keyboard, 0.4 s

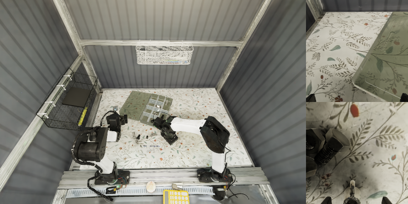R 119 854 358, 12 99 7, 63 -2 -78, 55. L -265 797 523, -20 42 89, 98 9 18, 94. Camera 877, 0 77 64, 100 0 0

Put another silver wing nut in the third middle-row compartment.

R> f2
